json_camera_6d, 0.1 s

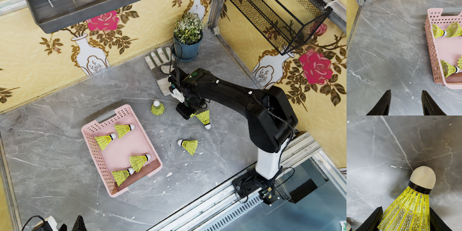R 71 -16 774, 1 36 93, 72 -65 25, 60. L -288 310 505, -36 -38 85, 88 -45 17, 44. Camera 754, 1 -34 -94
{"right": {"position": [0.071, -0.016, 0.774], "rotation": [-0.696, -0.667, 0.266, 0.718, -0.650, 0.247], "gripper": 0.060}, "left": {"position": [-0.288, 0.310, 0.505], "rotation": [-0.318, -0.808, -0.497, 0.878, -0.449, 0.168], "gripper": 0.044}}

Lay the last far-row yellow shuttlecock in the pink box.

{"right": {"position": [0.069, -0.021, 0.766], "rotation": [-0.695, -0.669, 0.262, 0.719, -0.650, 0.246], "gripper": 0.056}, "left": {"position": [-0.287, 0.310, 0.504], "rotation": [-0.317, -0.807, -0.499, 0.878, -0.448, 0.167], "gripper": 0.045}}
